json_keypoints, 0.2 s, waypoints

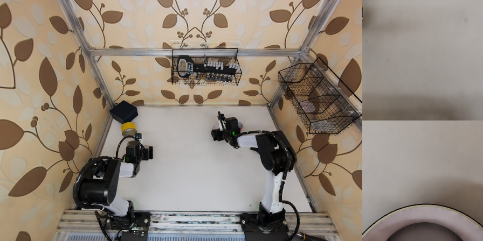R 489 -164 35, 71 24 -67, 32 -95 1, 81. L 358 286 47, 80 -1 -60, -1 -100 0, 93. Camera -138 55 888, 64 1 -77, 1 -100 -1
{"right": {"points": [404.6, -191.9, 115.5, 473.0, -115.7, 35.0, 505.7, -211.5, 35.8]}, "left": {"points": [261.7, 287.3, 119.0, 357.3, 229.8, 47.2, 358.4, 343.0, 47.2]}}

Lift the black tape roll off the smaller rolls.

{"right": {"points": [404.6, -189.2, 112.4, 479.3, -130.3, 33.4, 499.7, -186.8, 33.3]}, "left": {"points": [261.7, 287.3, 119.1, 357.3, 229.8, 47.3, 358.5, 343.0, 47.3]}}
